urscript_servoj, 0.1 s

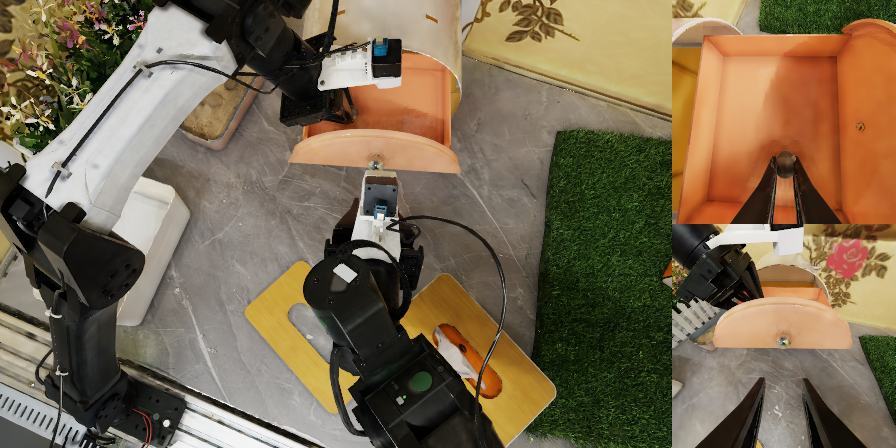R joints 57 97 70 -5 36 20, 342 43 212, 87 26 -42, 29 -96 1, 40. L joints -13 125 130 -76 26 55, 459 126 204, 20 -49 -85, -95 -32 -3, 15. Camera 162 13 742, 27 12 -96, 37 -93 -1
servoj([0.9951, 1.6900, 1.2165, -0.0901, 0.6231, 0.3510]) # right
rq_move(146) # right
servoj([-0.2279, 2.1846, 2.2712, -1.3217, 0.4617, 0.9599]) # left
rq_move(213) # left

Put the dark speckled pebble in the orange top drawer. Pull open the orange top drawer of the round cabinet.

rq_move(147) # right
servoj([-0.2280, 2.1609, 2.2457, -1.2896, 0.4401, 0.9390]) # left
rq_move(178) # left
